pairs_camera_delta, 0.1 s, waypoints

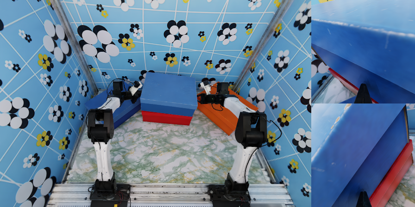R 263 -34 967, -76 -5 64, 64 -3 76, 0. L -89 -68 984, 82 -16 54, 45 77 -46, 0. Camera 885, 0 -63 -77

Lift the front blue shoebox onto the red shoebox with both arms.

R: position x=-32 y=+2 z=-1 rotation rx=+4.6 ry=-5.4 rz=-2.8 grip=+1 | L: position x=+30 y=+28 z=-4 rotation rx=-2.3 ry=+8.0 rz=+3.9
